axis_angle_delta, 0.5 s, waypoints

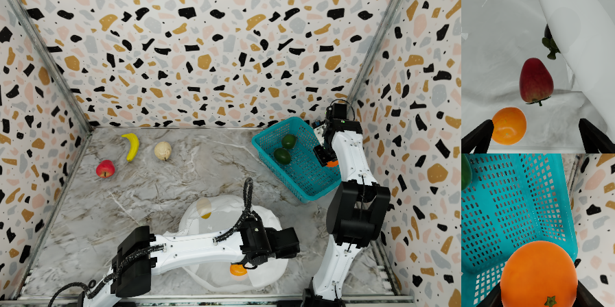R 449 -425 170, 33 -31 -89, 24 -89 39, 61. L 158 -135 104, 38 -5 -92, 11 -99 10, 90. Camera -121 -55 888, 63 -2 -77, -1 -100 1

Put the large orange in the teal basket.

right position: 0.8 0.1 -1.2; rotation: 0.96 0.27 0.09 1.4; gripper: 5.0
left position: -0.1 -0.9 0.2; rotation: -0.80 0.54 0.27 1.9; gripper: 9.1
